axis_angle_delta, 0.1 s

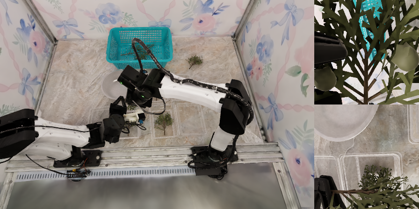R 201 44 158, 24 35 -91, -8 -92 -37, 26. L 222 104 144, 98 -11 -16, -13 24 -96, 7. Camera -169 -39 838, 46 -2 -89, -4 -100 0

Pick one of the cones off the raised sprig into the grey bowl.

right gripper: 2.1
left position: 0.0 0.0 0.0; rotation: -0.96 -0.29 0.01 0.1; gripper: 0.0
